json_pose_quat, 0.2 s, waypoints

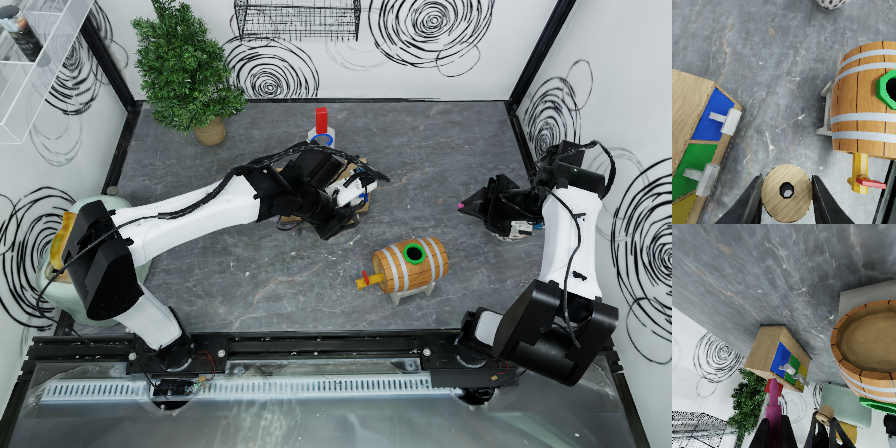R 242 -286 199, 43 55 -71, -90 33 -29, 10. L 232 -51 183, 24 -52 -82, -88 -47 4, 33. Camera -199 -8 881, 51 -2 -86, -2 -100 1
{"right": {"position": [0.242, -0.286, 0.199], "rotation": [0.367, -0.571, 0.728, 0.091], "gripper": 0.010}, "left": {"position": [0.232, -0.051, 0.183], "rotation": [0.172, 0.819, -0.486, 0.250], "gripper": 0.033}}

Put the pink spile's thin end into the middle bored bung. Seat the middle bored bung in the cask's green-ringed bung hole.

{"right": {"position": [0.202, -0.264, 0.211], "rotation": [0.364, -0.439, 0.800, 0.186], "gripper": 0.000}, "left": {"position": [0.206, -0.150, 0.222], "rotation": [0.283, 0.719, -0.519, 0.366], "gripper": 0.023}}
